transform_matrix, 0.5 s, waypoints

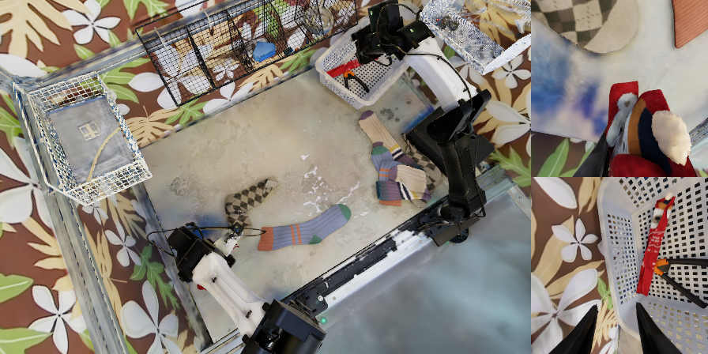R 635 -314 178, 66 -18 -73, -75 -10 -65, 50. L 253 423 60, -4 -1 -100, -91 -41 4, 26. Camera 207 288 856, 25 -14 -96, -50 -87 0
right matrix: -0.047 -0.754 0.655 0.635 -0.979 -0.097 -0.181 -0.314 0.200 -0.650 -0.733 0.178; gripper: 0.050
left matrix: 0.405 -0.913 -0.042 0.253 -0.914 -0.405 -0.012 0.423 -0.005 0.043 -0.999 0.060; gripper: 0.026

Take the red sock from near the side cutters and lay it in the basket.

right matrix: -0.050 -0.754 0.655 0.636 -0.978 -0.095 -0.184 -0.314 0.201 -0.650 -0.733 0.178
left matrix: 0.426 -0.905 -0.010 0.258 -0.905 -0.426 -0.004 0.424 -0.001 0.011 -1.000 0.074; gripper: 0.014
